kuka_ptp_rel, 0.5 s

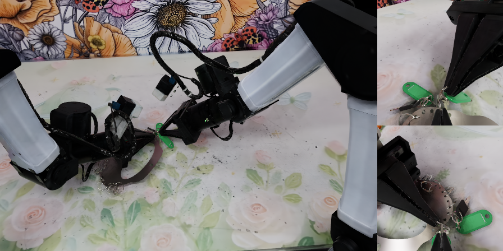R joints 30 109 50 15 -38 -16, 318 0 44, 18 81 -56, 92 -34 -21, 2. L joints -28 116 27 67 30 8, 313 41 30, 47 -82 -33, -86 -51 4, 2. Camera -137 -39 512, 71 -3 -71, -6 -100 -2

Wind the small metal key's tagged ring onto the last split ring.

R: PTP_REL {A1 -1.52, A2 1.53, A3 0.67, A4 -0.52, A5 -4.79, A6 12.81}
R: GRIP(0.0)
L: PTP_REL {A1 0.05, A2 -0.09, A3 -0.18, A4 0.09, A5 0.04, A6 0.02}
L: GRIP(0.0)
